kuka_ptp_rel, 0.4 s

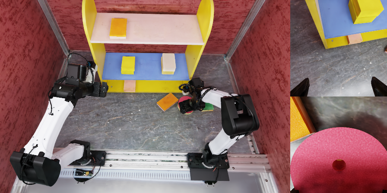R joints 12 95 48 -31 -3 -7, 291 -240 19, 18 6 -98, 32 -95 0, 83. L joints -8 59 59 -49 6 -2, 282 242 235, 63 -20 -75, -19 -98 10, 91. Camera -191 22 923, 53 -1 -85, 2 -100 2

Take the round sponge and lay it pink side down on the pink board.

R: PTP_REL {A1 0.01, A2 -0.64, A3 0.39, A4 -1.01, A5 0.00, A6 0.00}
R: GRIP(76.5)
L: PTP_REL {A1 4.86, A2 5.44, A3 13.35, A4 -14.03, A5 11.84, A6 -6.60}
L: GRIP(91.2)
